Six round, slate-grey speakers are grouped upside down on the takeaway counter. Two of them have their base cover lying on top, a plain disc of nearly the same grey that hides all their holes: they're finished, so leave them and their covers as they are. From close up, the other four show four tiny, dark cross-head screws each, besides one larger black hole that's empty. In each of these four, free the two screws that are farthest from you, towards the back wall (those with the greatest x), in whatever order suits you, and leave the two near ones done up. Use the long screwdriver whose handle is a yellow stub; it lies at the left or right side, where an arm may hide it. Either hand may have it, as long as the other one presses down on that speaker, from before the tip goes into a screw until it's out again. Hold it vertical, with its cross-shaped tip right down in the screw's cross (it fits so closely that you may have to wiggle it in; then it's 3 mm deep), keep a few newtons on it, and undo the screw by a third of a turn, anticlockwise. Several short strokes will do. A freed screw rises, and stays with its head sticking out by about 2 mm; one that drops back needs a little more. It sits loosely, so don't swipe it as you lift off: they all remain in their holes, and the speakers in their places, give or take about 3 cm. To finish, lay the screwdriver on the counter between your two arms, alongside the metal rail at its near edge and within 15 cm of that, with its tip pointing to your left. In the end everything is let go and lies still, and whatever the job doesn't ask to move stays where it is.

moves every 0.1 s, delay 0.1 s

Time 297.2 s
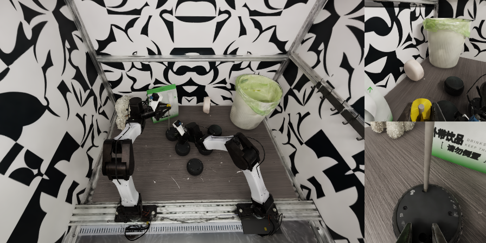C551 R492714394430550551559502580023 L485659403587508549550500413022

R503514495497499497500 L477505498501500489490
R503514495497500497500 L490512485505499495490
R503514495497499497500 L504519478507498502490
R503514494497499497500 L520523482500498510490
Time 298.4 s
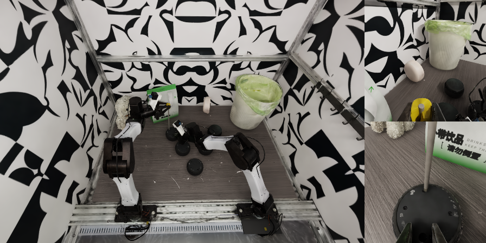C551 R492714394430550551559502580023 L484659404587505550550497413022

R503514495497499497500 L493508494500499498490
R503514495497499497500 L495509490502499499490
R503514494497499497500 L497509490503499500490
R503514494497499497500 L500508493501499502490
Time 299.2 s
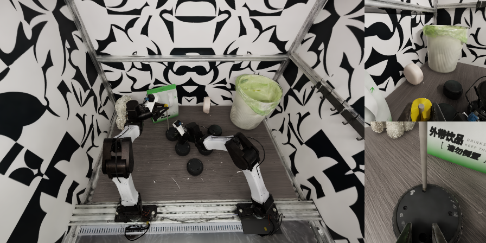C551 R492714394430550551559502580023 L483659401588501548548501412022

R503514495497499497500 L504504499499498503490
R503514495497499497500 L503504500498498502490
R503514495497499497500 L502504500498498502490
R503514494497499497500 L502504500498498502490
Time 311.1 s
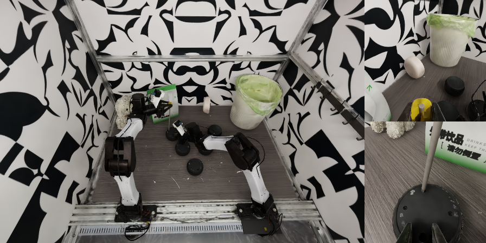C551 R492714394430550551559502580023 L488659407586513550551496414022

R503514495497499497500
R503514495497499497500
R503514495497499497500
R503514495497500497500
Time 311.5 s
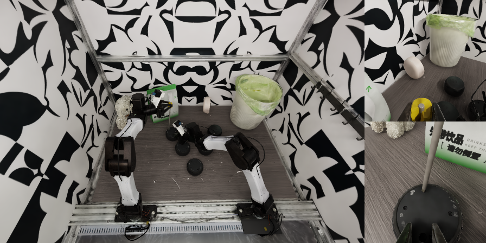C551 R492714394430550551559502580023 L488659407586512549550496413022

R503514494497499497500
R503514495497499497500
R503514495497500497500
R503514495497499497500
R503514495497499497500
R503514495497499497500
R503514495497499497500
R503514495497499497500
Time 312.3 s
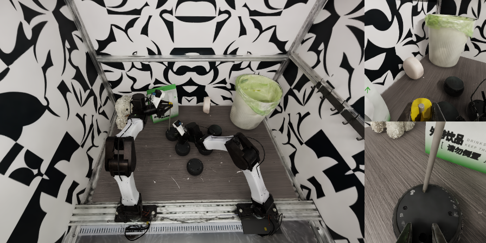C551 R492714394430550551559502580023 L488659406586512549549497413022

R503514495497499497500 L497500502
R503514495497499497500 L496500504499498501490
R503514495497499497500 L497500504
R503514495497499497500 L497500504
R503514495497499497500 L497500505
R503514495497499497500 L497500505
R503514495497499497500 L496500503500499500490
R503514495497499497500 L494500501502499499490
R503514495497499497500 L493500498503499498490
R503514495497500497500 L492500496504499498490
R503514495497499497500 L492500494504498498490
R503514495497499497500 L492500494504498498490
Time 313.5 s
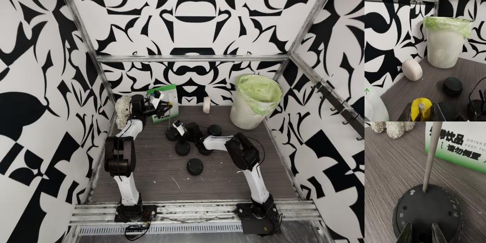C551 R492714394430550551559502580023 L488659405588509547548498412022

R503514495497500497500 L491500494504497498490
R503514495497499497500 L491500494504497498490
R503514495497499497500 L491500495504497498490
R503514495497500497500 L491500497503497498490
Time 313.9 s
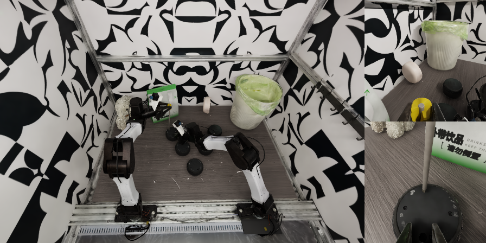C551 R492714394430550551559502580023 L487659402588504548548502412022

R503514495497499497500 L492501499501497498490
R503514495497499497500 L494501500
R503514495497499497500 L495501501
R503514495497499497500 L495502501
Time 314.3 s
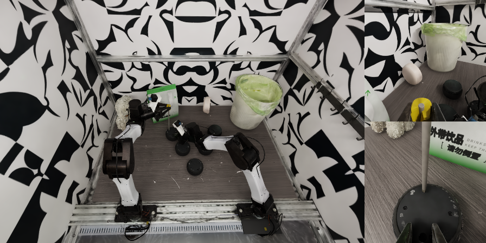C551 R492714394430550551559502580023 L486659401588502548548502412022

R503514495497500497500 L495501501
R503514495497499497500 L495502502
R503514495497499497500 L495502502
R503514495497499497500 L496502502
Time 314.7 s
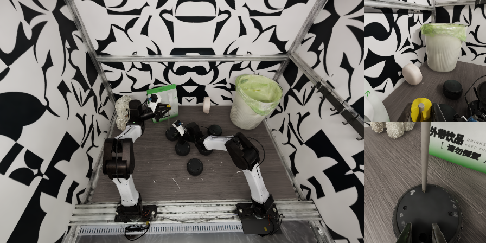C551 R492714394430550551559502580023 L486659401588502548548503412022

R503514495497499497500 L496502503
R503514495497499497500 L496502503
R503514494497499497500 L497502502
R503514494497499497500 L499502501
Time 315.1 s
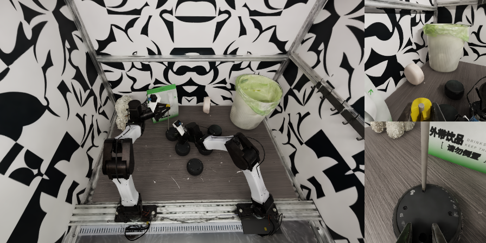C551 R492714394430550551559502580023 L485659402587502550550503413022

R503514494497499497500
R503514495497499497500
R503514495497500497500 L503486496502502500490
R503514495497500497500 L506470492506504499490
R503514495497499497500 L506471492506504499490
R503514495497499497500 L506471493506505499490
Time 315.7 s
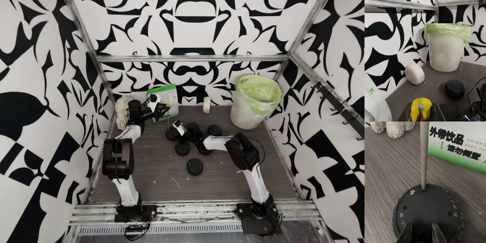C551 R492714394430550551559502580023 L485659402586502550550502414022

R503514495497499497500 L506472493507505499490
R503514495497499497500 L506472493507505499490
R503514495497499497500 L506472493507504499490
R503514495497499497500 L506471493507504499490
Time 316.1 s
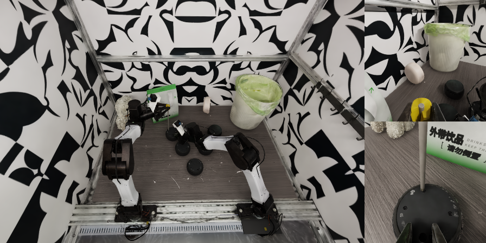C551 R492714394430550551559502580023 L485658402586503550550501414022

R503514495497499497500 L503475494505503500490
R503514495497499497500 L501482494502502501490
R503514495497500497500 L500494495
R503514495497499497500 L500505497
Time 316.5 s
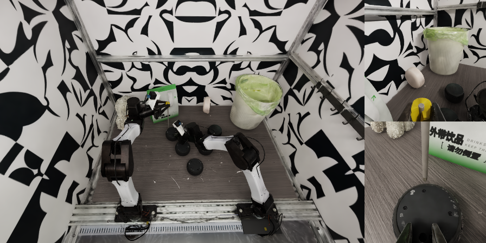C551 R492714394430550551559502580023 L485652401587501550550503413022

R503514495497499497500 L500511499499501501490
R503514495497500497500 L500513499
R503514495497499497500 L500515499499501501490
R503514495497499497500 L501515499
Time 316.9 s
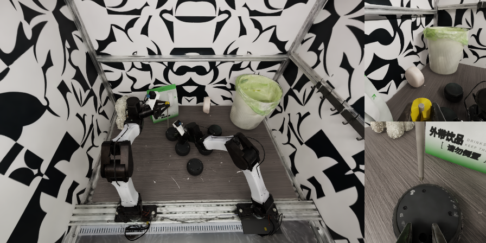C551 R492714394430550551559502580023 L484653401586502550550503414022

R503514495497500497500 L501515499
R503514495497499497500 L502515499
R503514495497499497500 L502515499
R503514495497499497500 L502515499
R503514495497499497500 L502515499
R503514495497499497500 L502513499
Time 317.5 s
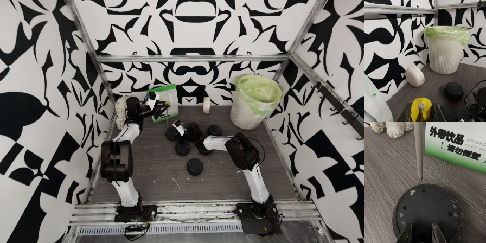C551 R492714394430550551559502580023 L484654400586503550550503414022

R503514494497499497500 L501509500
R503514495497499497500 L501506501
R503514495497499497500 L501504501
R503514495497499497500 L501502501
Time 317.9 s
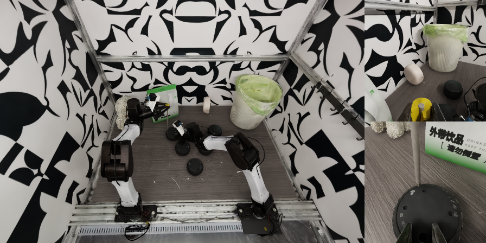C551 R492714394430550551559502580023 L484656400587503550550502413022

R503514495497500497500
R503514495497500497500
R504514495497499497500
R503514495497499497500
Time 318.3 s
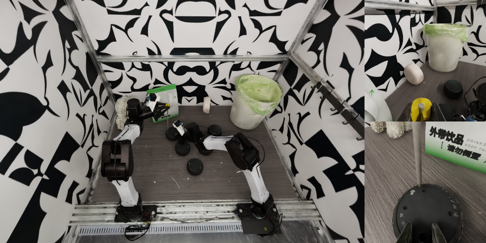C551 R492714394430550551559502580023 L484656400587503549549503413022

R503514495497499497500 L500499500501500499490
R503514495497500497500 L500500500501499498490
R503514495497500497500 L500501500501499497490
R503514495497499497500 L500503501500499496490
R503514495497499497500 L499503502499499497490
